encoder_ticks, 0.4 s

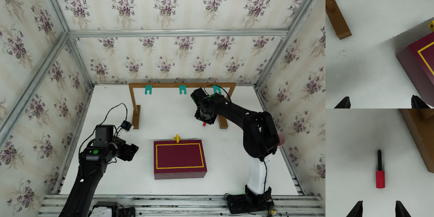R joints 22 117 90 -53 18 54, 416 -194 80, 29 -22 -93, -55 -83 2, 38. L joints -8 60 46 -42 20 17, 258 209 163, 49 -42 -77, -55 -83 10, 70. Camera -109 95 891, 61 -6 -79, -10 -99 0
2299,3378,3076,1444,2254,2657,38,1960,2730,2577,1569,2278,2238,70

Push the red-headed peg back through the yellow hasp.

2299,3378,3076,1444,2254,2657,38,1978,2632,2568,1527,2130,2111,70
